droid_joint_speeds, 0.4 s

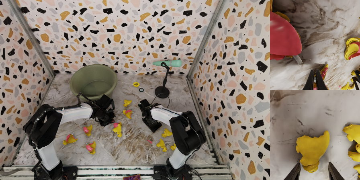R joints 26 94 52 -47 14 79, 256 -225 23, 13 -21 -97, -80 -60 2, 49. L joints -37 105 63 -27 12 -67, 293 37 32, 17 -38 -91, 43 -80 42, 3. Camera -161 -72 876, 65 -4 -76, -2 -100 3

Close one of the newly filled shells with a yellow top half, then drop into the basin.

[0.00, 0.02, -0.01, 0.01, 0.01, -0.01, 0.46, 0.00, 0.00, 0.00, 0.00, 0.00, 0.00, 1.00]
